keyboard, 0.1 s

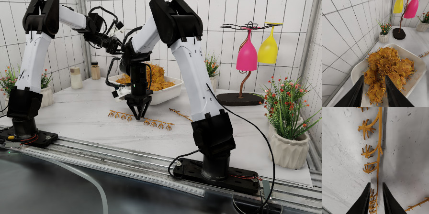R -80 363 822, 0 100 1, 46 -1 89, 24. L -170 177 1171, 86 45 22, 19 12 -97, 42. Camera 385, 0 37 93, 100 1 0

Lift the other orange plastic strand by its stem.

-
